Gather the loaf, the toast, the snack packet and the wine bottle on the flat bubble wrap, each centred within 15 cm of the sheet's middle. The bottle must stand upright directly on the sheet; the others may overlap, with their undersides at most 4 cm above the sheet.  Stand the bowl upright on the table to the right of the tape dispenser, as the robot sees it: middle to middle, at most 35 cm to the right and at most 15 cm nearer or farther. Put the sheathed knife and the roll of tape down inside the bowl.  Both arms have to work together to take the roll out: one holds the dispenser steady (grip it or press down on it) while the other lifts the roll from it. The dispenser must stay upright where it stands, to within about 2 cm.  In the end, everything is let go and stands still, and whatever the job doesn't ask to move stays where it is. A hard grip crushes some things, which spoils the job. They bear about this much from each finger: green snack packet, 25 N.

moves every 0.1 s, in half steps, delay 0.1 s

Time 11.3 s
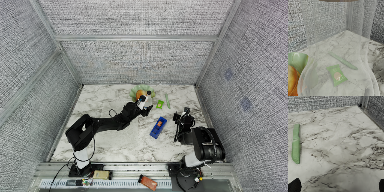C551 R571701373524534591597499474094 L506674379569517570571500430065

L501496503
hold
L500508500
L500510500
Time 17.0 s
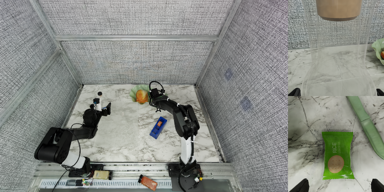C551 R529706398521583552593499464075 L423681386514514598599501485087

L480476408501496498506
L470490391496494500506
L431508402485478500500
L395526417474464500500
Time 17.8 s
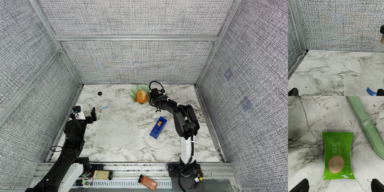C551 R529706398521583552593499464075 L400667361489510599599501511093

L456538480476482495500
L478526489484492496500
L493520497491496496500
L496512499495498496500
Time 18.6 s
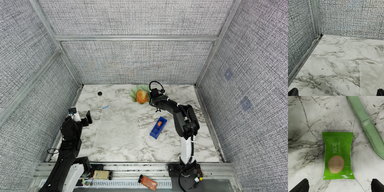C551 R529706398521583552593499464075 L392672358480522595598502521093

R505522515500498500495
R509544532500496500495
R509556538498496499495
R508554540500494500495
R500532537503494503500
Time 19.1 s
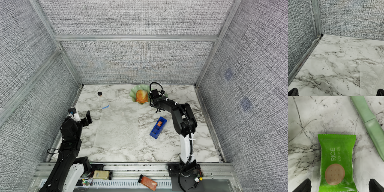C551 R531713400522583551593497464069 L392672358479522595598501521093

R493516534504494506500
R490502526504494506500
R491498518504496506500
R490498509502496505500
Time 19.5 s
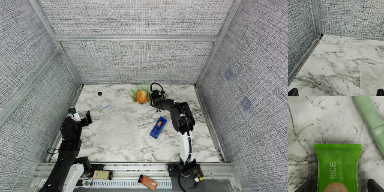C551 R531717404522583552594497465066 L392672358479522595598500521093

R491498505
R492500503500496504495
R492500503499496504495
R495500502499498504495
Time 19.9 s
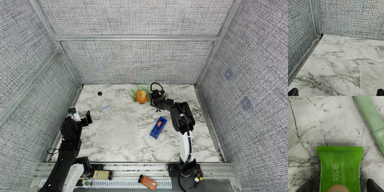C551 R531717405521582553594498466063 L392672358479522595598500521093

R497500501499498502495
R497502501499500502495
R500502500500500500495
hold
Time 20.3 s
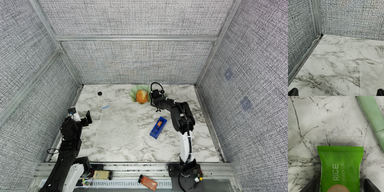C551 R530717405519583553594499467056 L392672358479522595598500521093

hold
hold
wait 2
R500500500500500500495
R500500500500500500495
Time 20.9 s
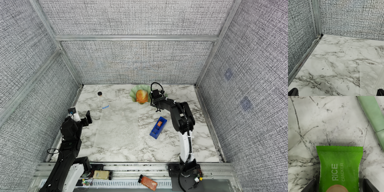C551 R530717405519583553594499467054 L392672358479522595598500521093

R500500500500500500495
R500500500500500500495
R500500500500500500495
hold
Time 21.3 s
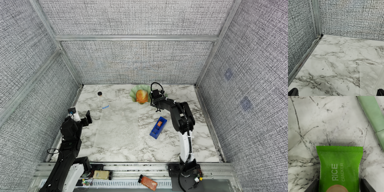C551 R530717405519583553594500467049 L392672358479522595598500521093

R500500500500500500508
hold
R498478495
R497456492
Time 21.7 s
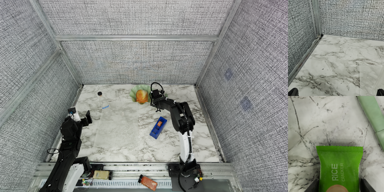C551 R530717405519583553594500467049 L392672358479522595598500521093

R496430488
R497406486
R497398486
R496398488
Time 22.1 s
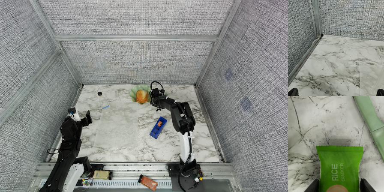C551 R531713404520584551594498467049 L392672358479522595598500521093

R496426488
R497452486
R497466486
R496468490
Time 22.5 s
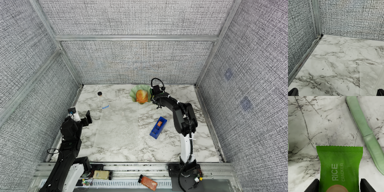C551 R531706404520584551594498466049 L392672358479522595598500521093

R495466491
R495466496
R498472499
R502486501
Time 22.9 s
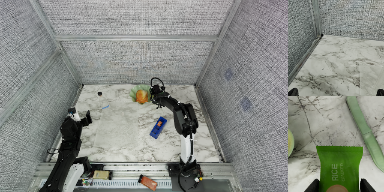C551 R530703403519583552594499467049 L392672358479522595598500521093

hold
R503504499
R502504501
R502504501
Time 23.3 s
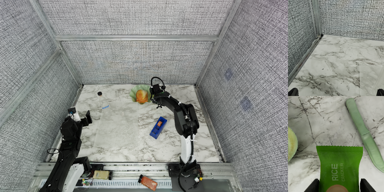C551 R530701403519583553594500466049 L392672358479522595598500521093

R500504500
R500504500
R500504500
R500504500
R500504500
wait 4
R500504500
hold
hold
hold
R478504480498494499500
R455504461498490499500
R423504429498482499500
R402492410502478501500
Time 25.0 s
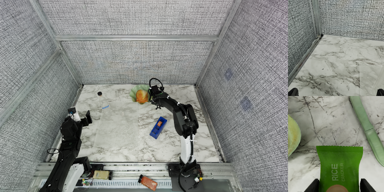C551 R526703399519583552595498469049 L392672358479522595598500521093

R392476403505476504500
R389472404507476505500
R394478404507478505500
R397486401503480503500
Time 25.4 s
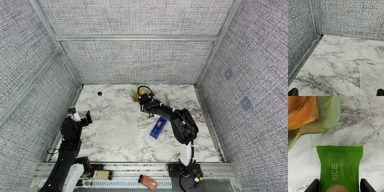C551 R507703383510584554599498486049 L392672358479522595598500521093

R398490399504480501500
R401490398502480501500
R405490393500480500500
R407490394500480500500
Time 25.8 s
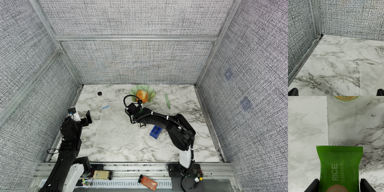C551 R487702366500583556600499502049 L392672358479522595598500521093

R410494402500482500500
R408498407500482500500
R431526436501488498500
R457560457500494496500
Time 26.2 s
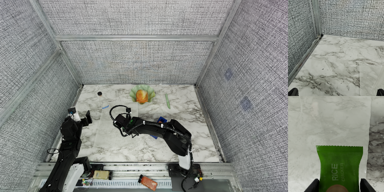C551 R469701349490582556599501517049 L392672358479522595598500521093

R490580483498502493500
R501580496
R509566504
R507552505
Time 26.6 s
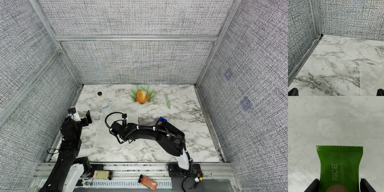C551 R465710344490583555598499519049 L392672358479522595598500521093

R505534504
R507524505
R509520504501502498521
R512520503500502496521
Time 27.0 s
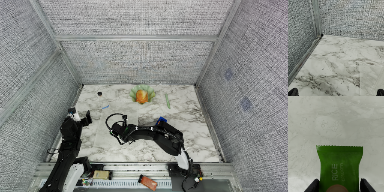C551 R465713345489582556598501518053 L392672358479522595598500521093

R513520501500502496512
R513518501498502493500
R513516501498502493500
R511514500
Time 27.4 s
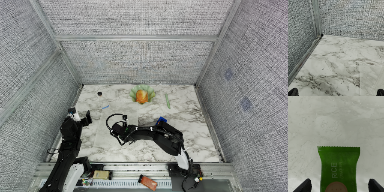C551 R465715345489582556598501518069 L392672358479522595598500521093

R509508499
R507504498
R505502498
R505502498
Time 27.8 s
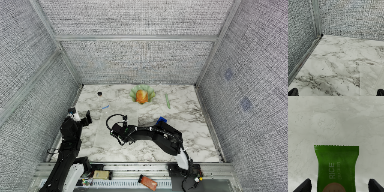C551 R465716345490582556598499518069 L392672358479522595598500521093

hold
hold
hold
hold
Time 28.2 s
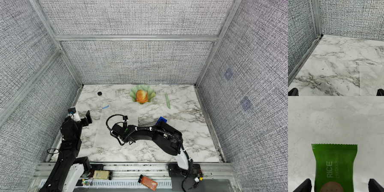C551 R466716345491583555598498518069 L392672358479522595598500521093

hold
R499472497
R501444492
R507406514503506503500
R508366540508510507500
R515368586513518510525
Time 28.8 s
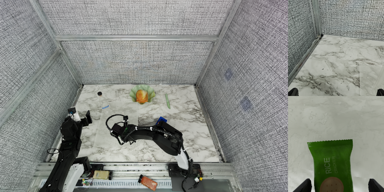C551 R468713344495584554598494517069 L392672358479522595598500521093

R531394622516526508524
R547436641516528502512
R548462644513528499500
R539478640512524496500
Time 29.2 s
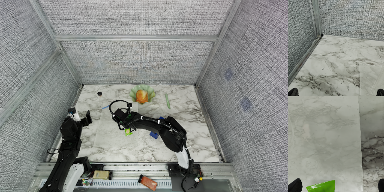C551 R473699363500580561600499501092 L392672358479522595598500521093

R533482640512524496500
R533474640514524497500
R534470643516524498500
R534470632514522497500
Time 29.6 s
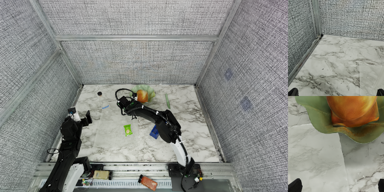C551 R480698387511576564599499484092 L392672358479522595598500521093

R534474621512520496500
R527480590510516496500
R519484566508512497500
R512486535504506495500
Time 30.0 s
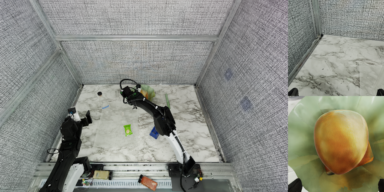C551 R485696407520572567596500471092 L392672358479522595598500521093

R502486516
R496486505
R494486504
R493486506
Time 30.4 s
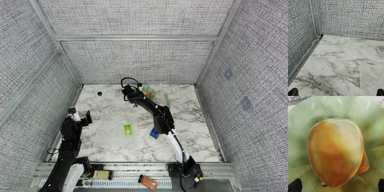C551 R487696409523571566595498469092 L392672358479522595598500521093

R491488505
R494490504
R494492504
R495496502
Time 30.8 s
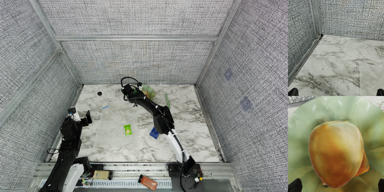C551 R487694410523571567595498469092 L392672358479522595598500521093

R495498502
R496502500
hold
hold
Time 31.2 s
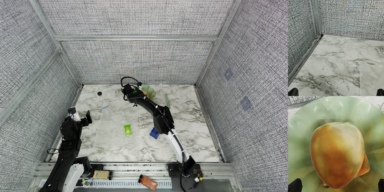C551 R487694410523570567595498470092 L392672358479522595598500521093

hold
hold
hold
hold
hold
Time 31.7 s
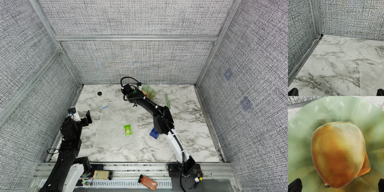C551 R486694410522570568595499470092 L392672358479522595598500521093

hold
R503524510
R503546519
R507566526
R512580529
R516566530
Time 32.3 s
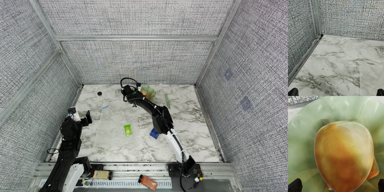C551 R485699412521569569596500471092 L392672358479522595598500521093

R519546533
R520526536
R517514539
R509510525
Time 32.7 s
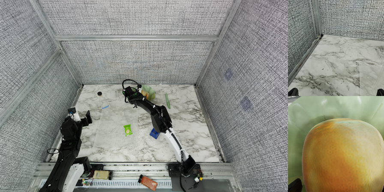C551 R487706417523569568595498469092 L392672358479522595598500521093

R506510513495496502500
R504508501495496502500
R504506501494498504500
R502506501494498504500
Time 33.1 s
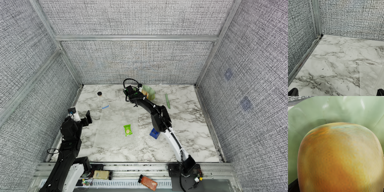C551 R488706419523569569595498470092 L392672358479522595598500521093

R504506501494498504500
R504506501
R506506500
R504504500
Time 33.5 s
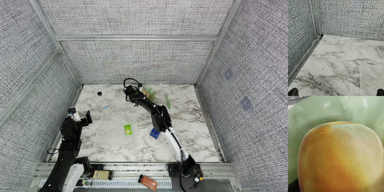C551 R487706419521570568596499471092 L392672358479522595598500521093

hold
hold
R503500499501500498495
R500500500501500498495
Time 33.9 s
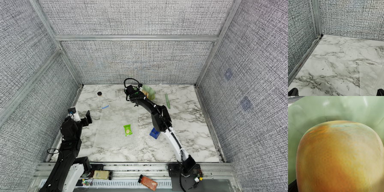C551 R488707419521571567596500471092 L392672358479522595598500521093

R502500501501500498494
R502500501501500498494
R502500501501500498494
R500500500501500498494
